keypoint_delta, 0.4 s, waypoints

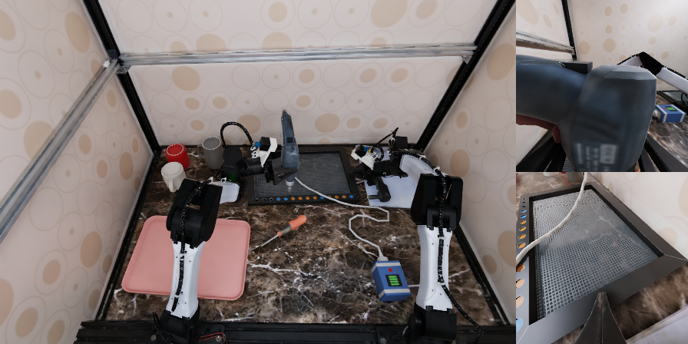R 343 844 706, -74 59 33, 42 1 91, 0. L 85 649 598, 99 -11 9, 10 8 -99, 77. Camera 877, -2 76 65, 100 3 0

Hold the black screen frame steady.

R500508498504507497504508497 L515529508496497545502508465
